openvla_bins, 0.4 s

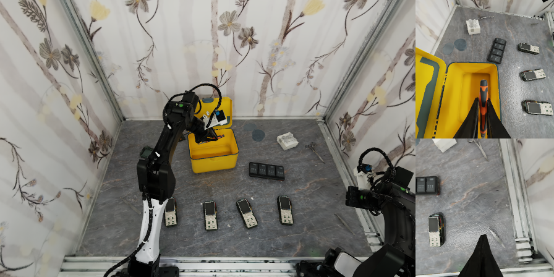R 519 214 801, 2 20 98, 98 17 -5, 0. L 28 -4 906, 68 40 62, 15 75 -64, 12. Camera 904, -2 -63 -78

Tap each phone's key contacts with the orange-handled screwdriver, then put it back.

128 128 128 128 128 128 0 129 153 160 124 121 134 0
